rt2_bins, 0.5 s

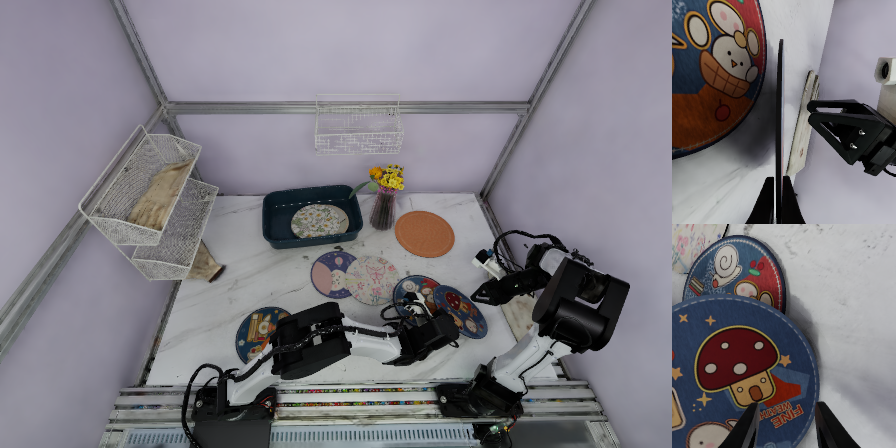R 260 -371 65, 13 53 -84, 52 -76 -39, 39. L 184 -259 82, 54 -69 -48, 23 -43 87, 2. Camera -131 58 877, 64 -1 -77, -2 -100 0

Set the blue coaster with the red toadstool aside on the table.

0 128 128 127 128 129 129 150 128 128 129 128 128 128 255
